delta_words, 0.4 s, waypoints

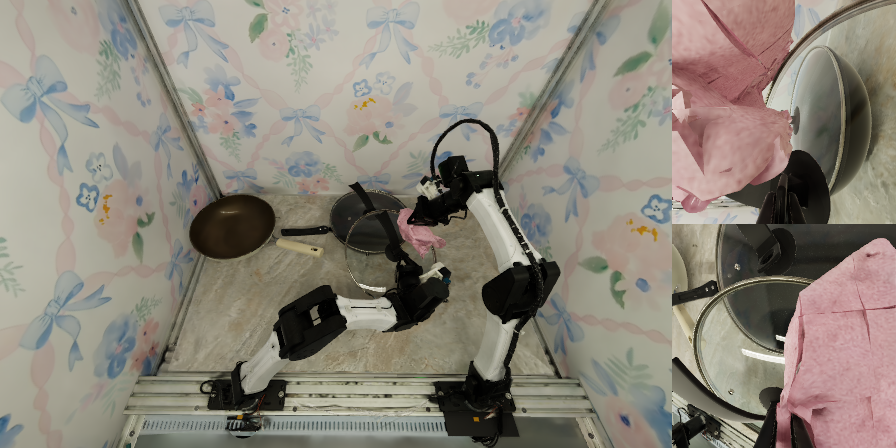R 238 642 537, -49 84 22, 87 48 8, 8. L 207 706 450, -5 13 99, 9 99 -12, 6. Camera 882, 1 77 63, 100 -1 0

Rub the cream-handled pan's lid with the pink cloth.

R left 6 down 4 away 2 tipaway 1 cw 2 tipleft 1 close 8 L left 1 tipaway 0 close 6
